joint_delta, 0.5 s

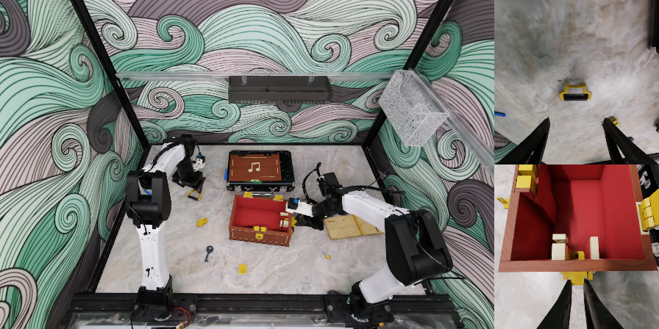R joints 14 92 51 -37 -33 -65, 271 -144 70, 7 57 -82, 99 -13 -1, 18. L joints -4 126 106 -71 0 18, 420 275 75, -1 0 -100, -38 -93 0, 74. Camera -139 40 871, 65 1 -76, 0 -100 0

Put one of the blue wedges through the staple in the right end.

R466474539410498459511 L500500500500500500501
